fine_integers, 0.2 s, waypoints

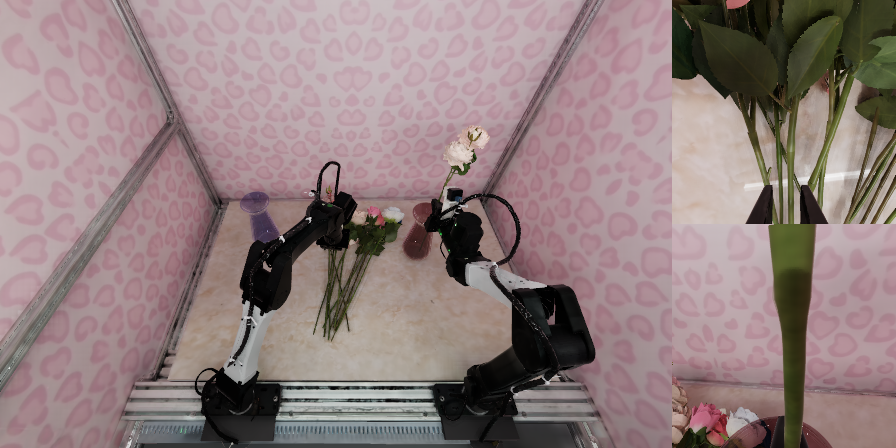R 484 -251 260, 99 11 -6, 11 -99 -3, 0. L 443 62 91, 26 -3 -97, -14 -99 -1, 19. Camera -117 43 885, 64 1 -77, 0 -100 -2
48420,-25076,26042,-22135,-866,-20842,41,44334,6198,9131,30989,-2187,4060,1851

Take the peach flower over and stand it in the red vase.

48711,-25027,25810,-21717,-741,-21146,2604,44335,6199,9144,30989,-2187,4060,1758
